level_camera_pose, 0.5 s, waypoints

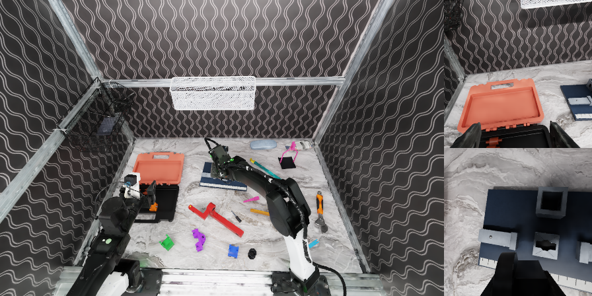R -32 765 514, -20 84 50, 97 23 -1, 39. L -318 639 384, 9 19 98, 99 8 -10, 69. Camera 870, -2 75 66, 100 3 0
R492691378480584550597523499039 L421660346509519598599508490069

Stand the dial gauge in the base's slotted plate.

R496697383505583555599503486000 L420661346508520598599508490070
